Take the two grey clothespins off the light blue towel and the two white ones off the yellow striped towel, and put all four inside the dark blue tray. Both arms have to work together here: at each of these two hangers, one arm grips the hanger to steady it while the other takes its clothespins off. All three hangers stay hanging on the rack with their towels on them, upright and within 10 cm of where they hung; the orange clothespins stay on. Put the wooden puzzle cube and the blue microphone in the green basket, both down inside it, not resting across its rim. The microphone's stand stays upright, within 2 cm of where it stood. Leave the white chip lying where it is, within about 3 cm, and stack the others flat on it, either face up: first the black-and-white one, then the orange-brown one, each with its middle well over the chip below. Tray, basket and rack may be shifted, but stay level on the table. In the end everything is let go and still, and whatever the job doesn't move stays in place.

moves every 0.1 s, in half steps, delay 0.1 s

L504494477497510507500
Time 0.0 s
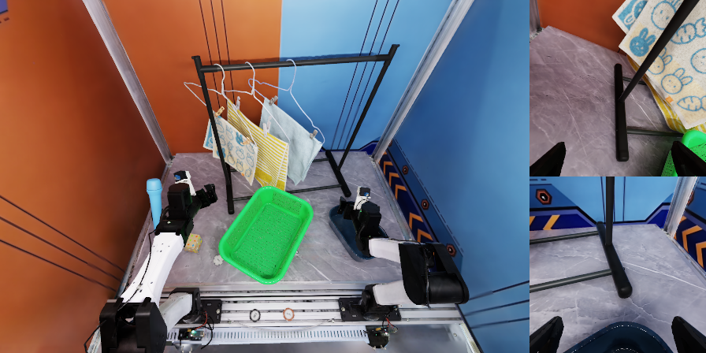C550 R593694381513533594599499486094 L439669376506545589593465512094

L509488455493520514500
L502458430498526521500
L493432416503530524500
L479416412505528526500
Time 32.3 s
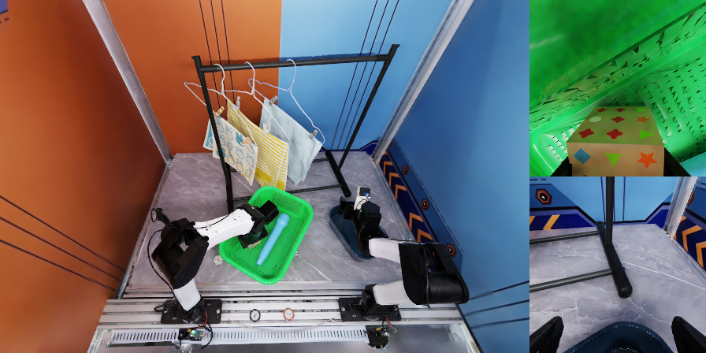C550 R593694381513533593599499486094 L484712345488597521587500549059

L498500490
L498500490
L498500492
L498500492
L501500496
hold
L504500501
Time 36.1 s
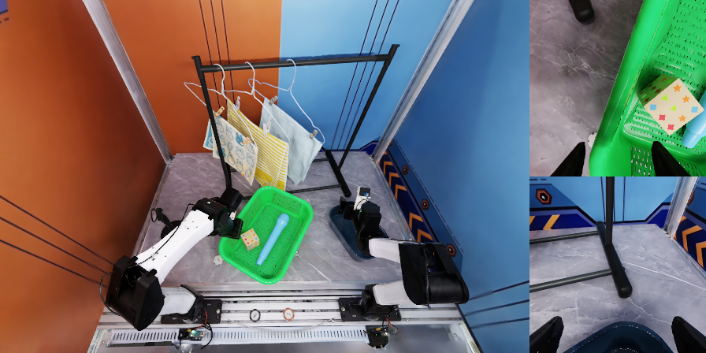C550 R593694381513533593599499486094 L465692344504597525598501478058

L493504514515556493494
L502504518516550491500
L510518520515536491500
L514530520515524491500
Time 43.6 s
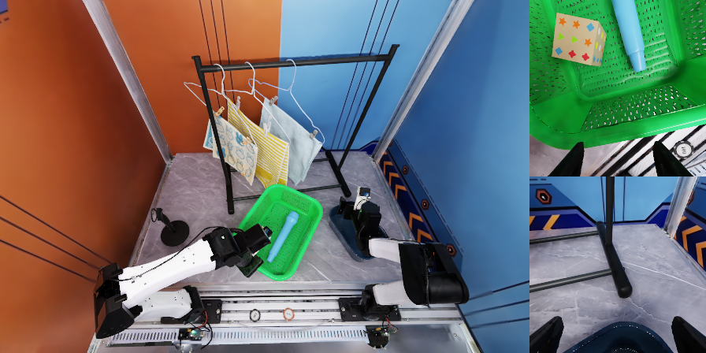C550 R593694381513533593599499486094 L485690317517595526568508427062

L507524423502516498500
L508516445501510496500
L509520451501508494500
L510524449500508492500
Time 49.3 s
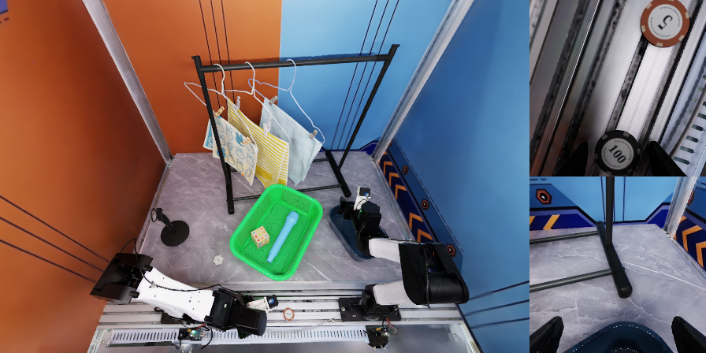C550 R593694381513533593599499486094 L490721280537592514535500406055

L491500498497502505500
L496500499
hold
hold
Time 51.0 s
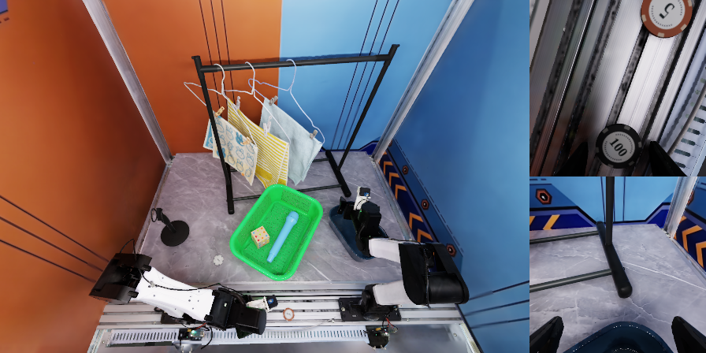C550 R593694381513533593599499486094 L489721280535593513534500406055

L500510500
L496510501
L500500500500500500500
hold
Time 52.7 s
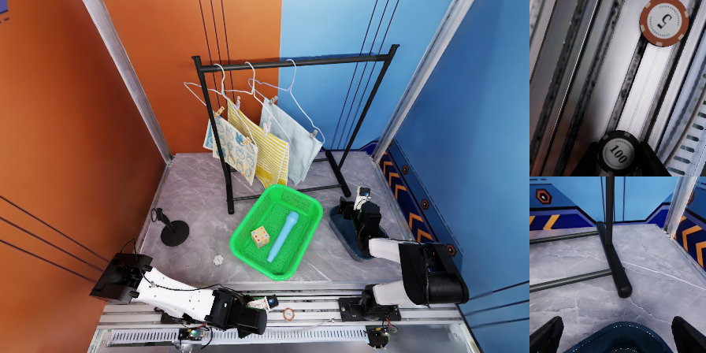C550 R593694381513533593599499486094 L491721281537592514534500406038

L496502501500500502495
L496502501500500502495
L496502501500500502506
hold
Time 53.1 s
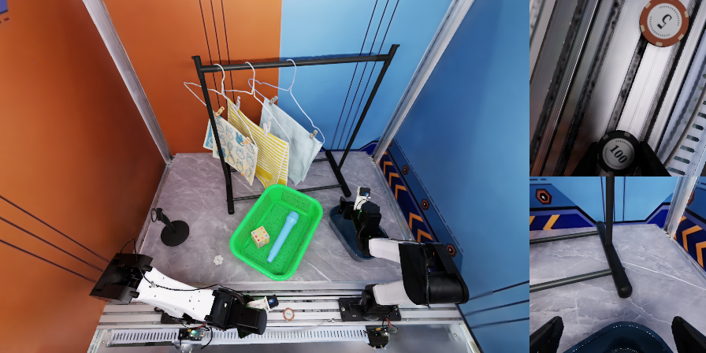C550 R593694381513533593599499486094 L491721281537592514534500406038

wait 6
L490492502501500504500
L484480503502500508500
L485462505502500508500
L487444505502500508500
L510414500499500496500
L534388495499500484500
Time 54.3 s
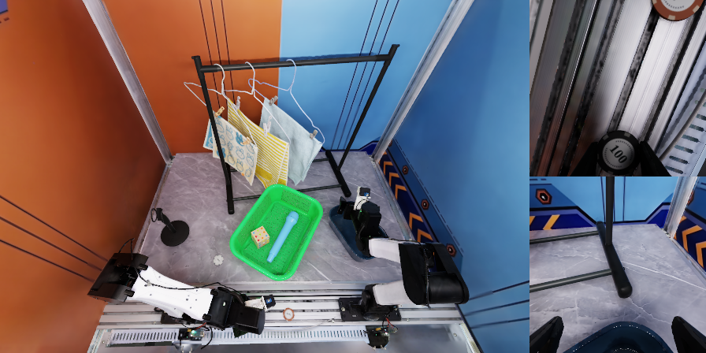C550 R593694381513533593599499486094 L486719281529595514533503406038

L536408495498498482500
L526440499499498486500
L515470501500498492500
L515474501500498490500
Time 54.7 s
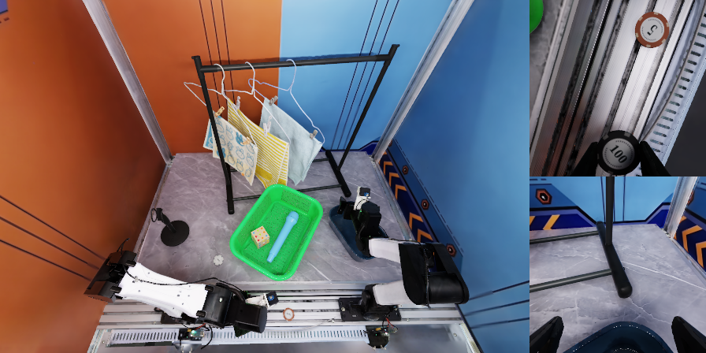C550 R593694381513533593599499486094 L488710280532594513533502406038

L522472500500498488500
L524472497499498486500
L524472499499498486500
L522476498500498488500
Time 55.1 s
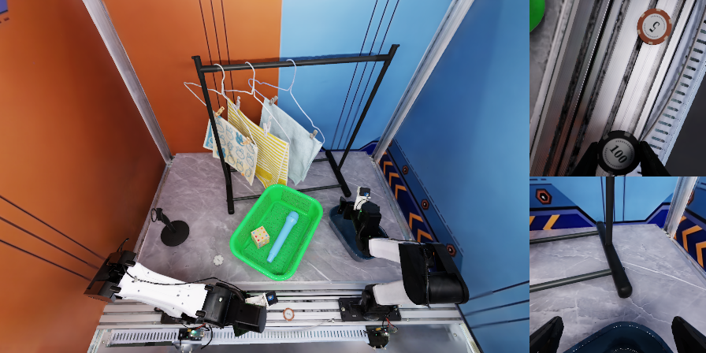C550 R593694381513533593599499486094 L488709280532594513534502406038

L515484501500500492500
L511494502
L507498503
L505498503
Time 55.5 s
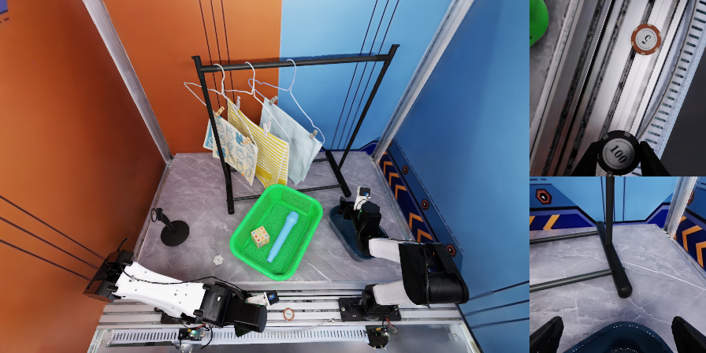C550 R593694381513533593599499486094 L490706280535593512534500406038

hold
hold
hold
hold
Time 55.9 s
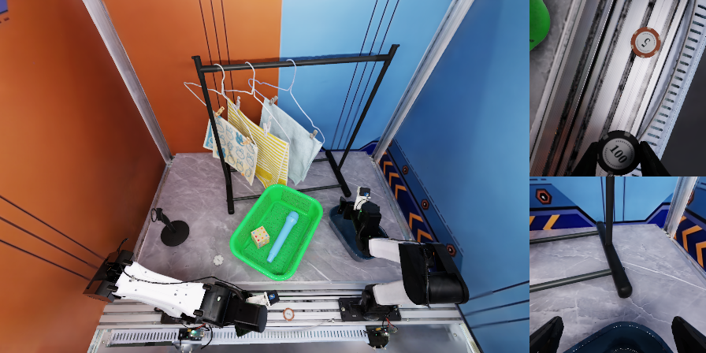C550 R593694381513533593599499486094 L490706280536592513534500406038

hold
L483502520498494502500
L467502539495488507500
L451502561493478507500
L436510568492474512500
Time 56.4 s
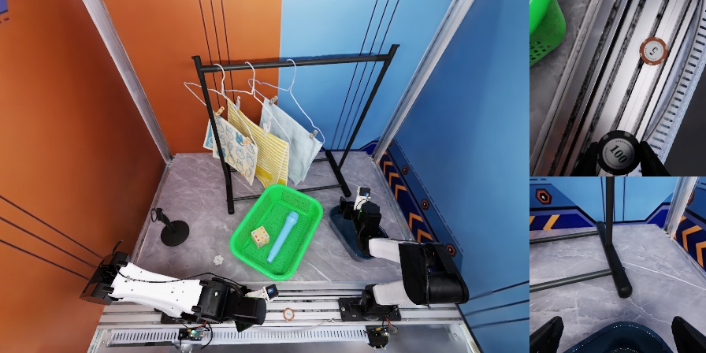C550 R593694381513533593599499486094 L490704285538591515540498408038

L437520551493480516500
L432524548491480516500
L430524547491478516500
L438522539491480514500
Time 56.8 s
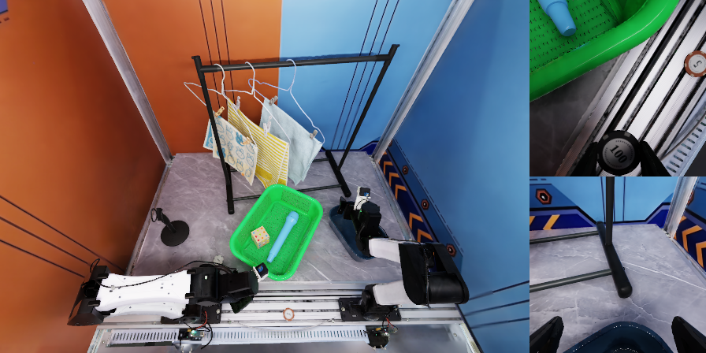C550 R593694381513533593599499486094 L483703297535591521555498416038

L438520535490480512500
L436520535490478512500
L444520525490482510500
L442520526491480508500
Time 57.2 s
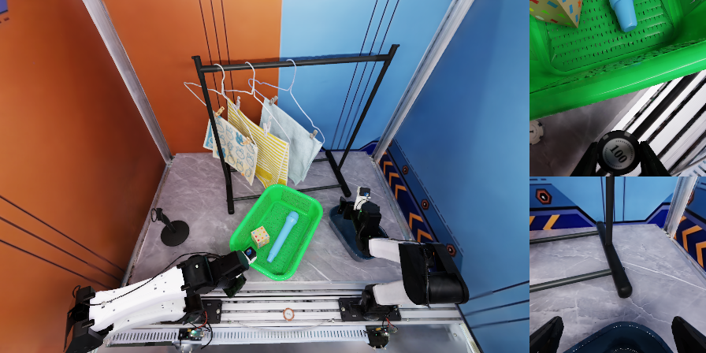C550 R593694381513533593599499486094 L475702307530592527569499428038

L440520526491478508500
L449522518491482506500
L447520519491480506500
L447522519491480504500
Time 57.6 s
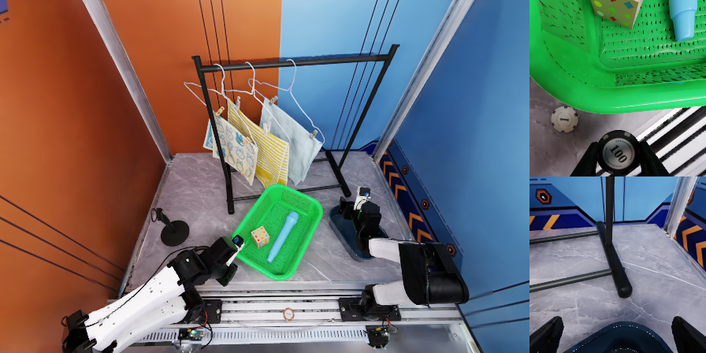C550 R593694381513533593599499486094 L467702315525591532580500439038

L454522515491482504500
L459522510493484504500
L468522504492488502500
L465522507492484500500
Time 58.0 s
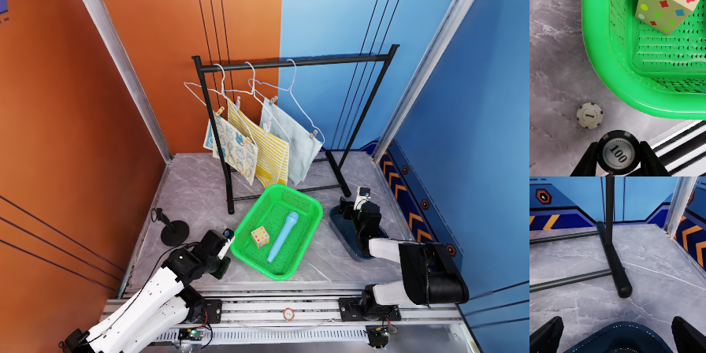C550 R593694381513533593599499486094 L460702320519591537587502451038

L469520506492486500500
L484518501491494498500
L491518498493496497500
L493518497493496497500
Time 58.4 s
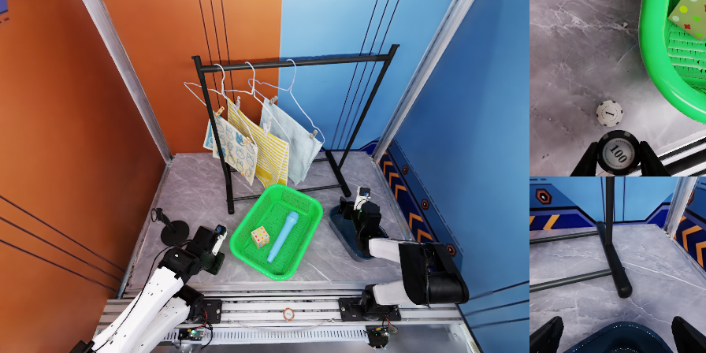C550 R593694381513533593599499486094 L454702323514591538591503459038

L491518498493494497500
L489518498493494497500
L490518500491494496500
L491518498491494496500
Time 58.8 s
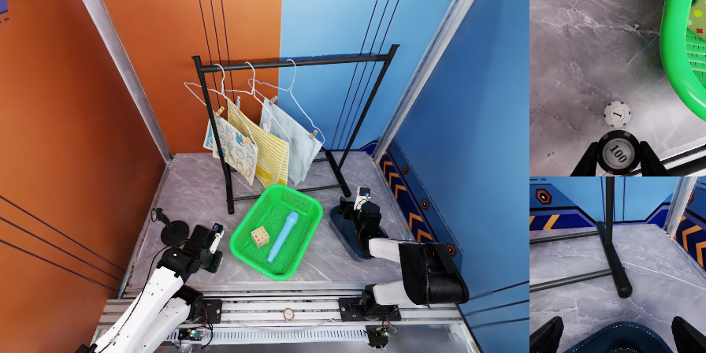C550 R593694381513533593599499486094 L452702324512591539593503464038

L497518496491496496500
L505516493493500495500
L507516493493502495500
L506516491493502495500
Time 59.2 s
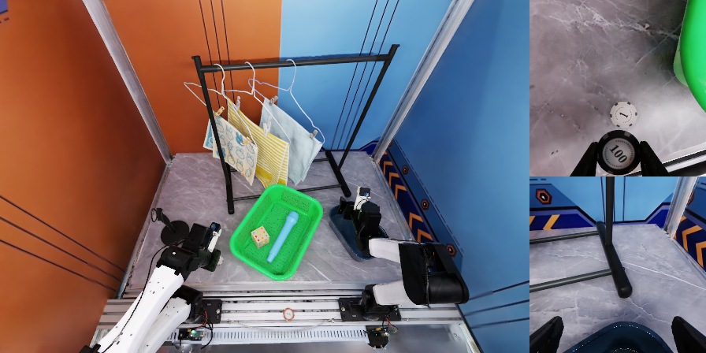C550 R593694381513533593599499486094 L450702325511591539594503466038

L506516491493502495500
L508516490493502495500
L506514491495502497500
L505508495
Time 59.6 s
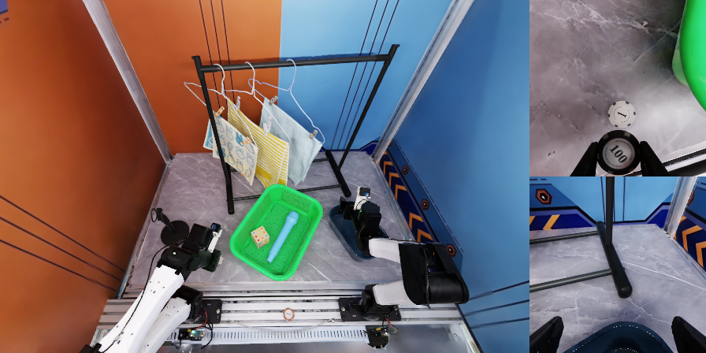C550 R593694381513533593599499486094 L450704325512592537594501466038

L504504497
hold
hold
hold
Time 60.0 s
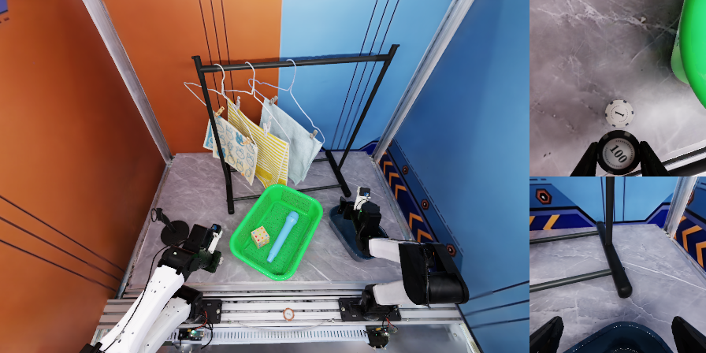C550 R593694381513533593599499486094 L451704324513592536594500465038

hold
L504512509502498500500
L508524521504498497500
L509534525
L511538524
L511532522
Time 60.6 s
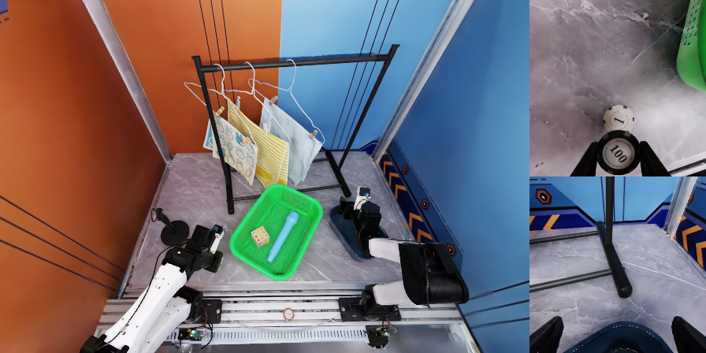C550 R593694381513533593599499486094 L451709325513593536594500466038

L510528520
L507520517504498499500
L507516515
L504514511
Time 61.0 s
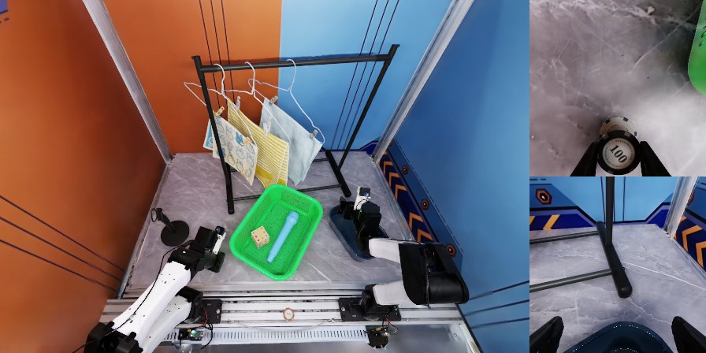C550 R593694381513533593599499486094 L452714327513592536594500466038

L502512510
L499514504
L499512504500500502500
L498514500
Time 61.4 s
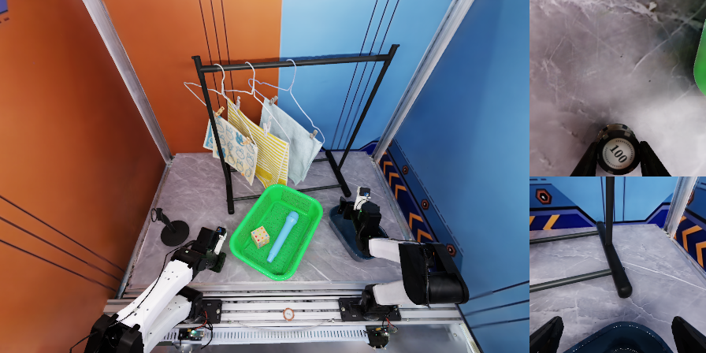C550 R593694381513533593599499486094 L453717327513593535594499466038

L498508500
L498504500
hold
hold
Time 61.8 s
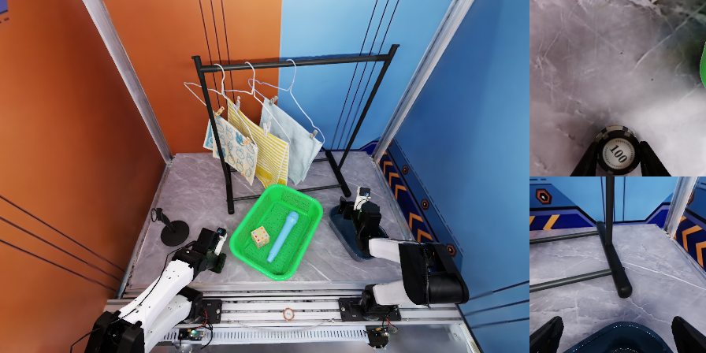C550 R593694381513533593599499486094 L453719327513593535594499466038

hold
hold
L498500500500498502514
L498500500500498500511
L498500502500498500507
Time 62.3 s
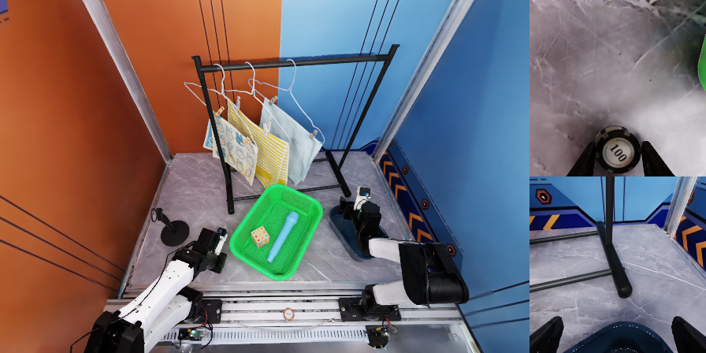C550 R593694381513533593599499486094 L453719327513593535594499465045

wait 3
L493482495499500504500
L488460492497500507500
L491444484506506509500
L496432480514514509500
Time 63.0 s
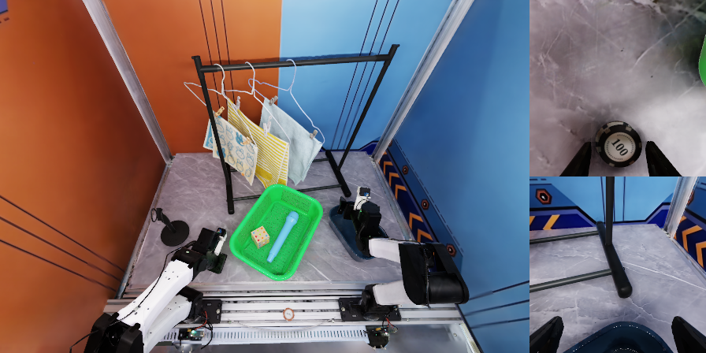C550 R593694381513533593599499486094 L452716327512593535594501466049

L518442458508522509500
L533452442498526511500
L529466451491520508500
L531474453487514507500
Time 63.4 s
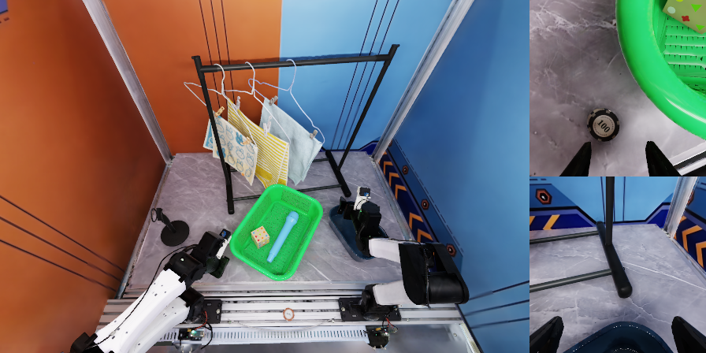C550 R593694381513533593599499486094 L458707322517590540588505452049

L538480454485510505500
L540480457487512505500
L547482460490510500500
L552482463492508500500
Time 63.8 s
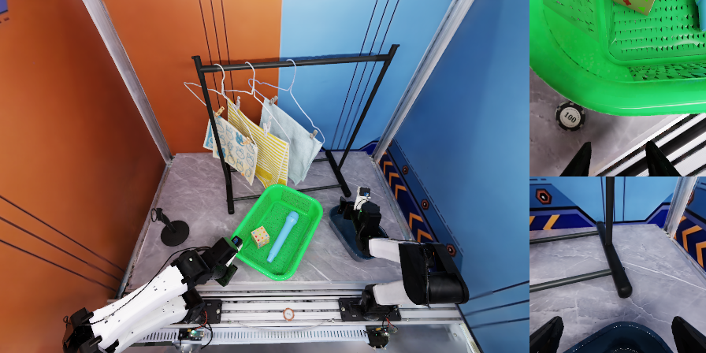C550 R593694381513533593599499486094 L465705315519593531581503442049

L558482462493510497500
L566482460493510495507
L568484462496508493507
L578484462498510490505
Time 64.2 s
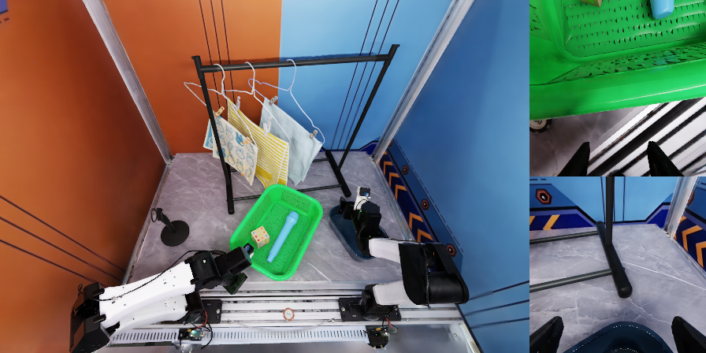C550 R593694381513533593599499486094 L474705307519595523575501434053

L562482475500506490500
L565482477500504488500
L568484472500506488500
L582486459500512488500
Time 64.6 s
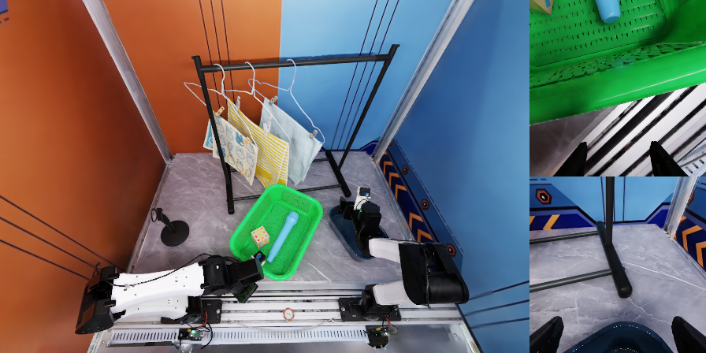C550 R593694381513533593599499486094 L483705301523595520570498429056

L587488454500514488506
L589490456502512487506
L588490458504512489500
L586490459506512491500
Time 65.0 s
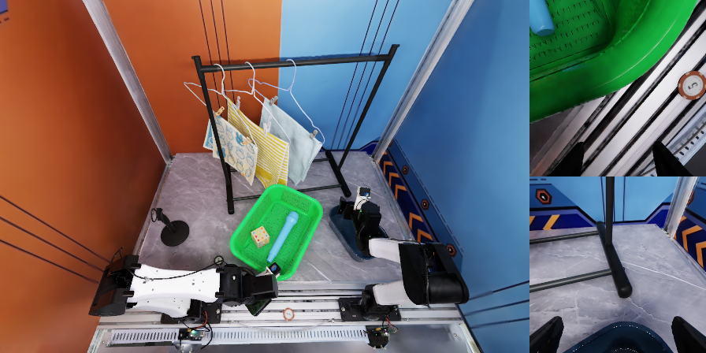C550 R593694381513533593599499486094 L495707292527595516562496422062

L580490462509512492500
L571490468509510492500
L558490476509506492500
L542490488507504495500
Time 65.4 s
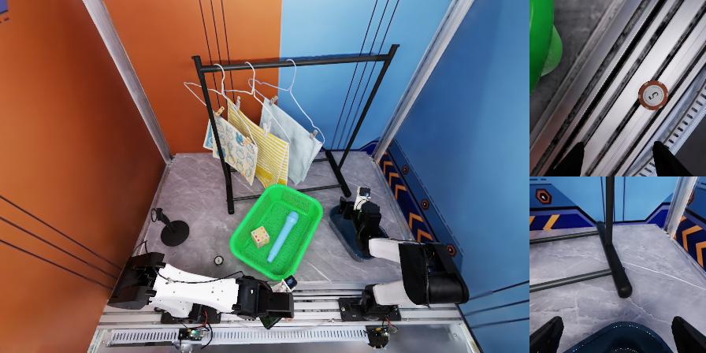C550 R593694381513533593599499486094 L505708285529594516555497417062

L535488491507502495500
L533490489505504497500
L530490488505504497500
L528492488505504497500
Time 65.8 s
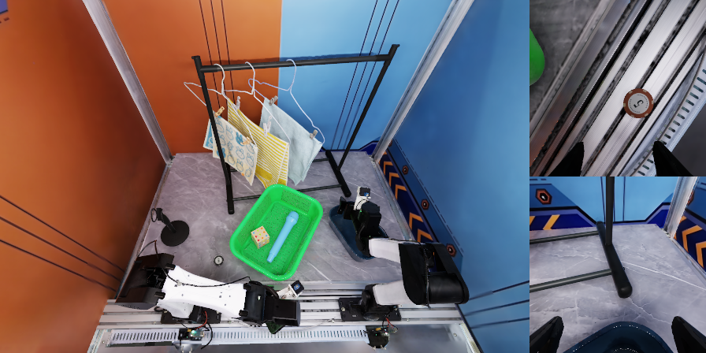C550 R593694381513533593599499486094 L510708283531594517553498415062

L525490491505504497500
L525490493506504499500
L527490493506504499500
L525492493506502499500
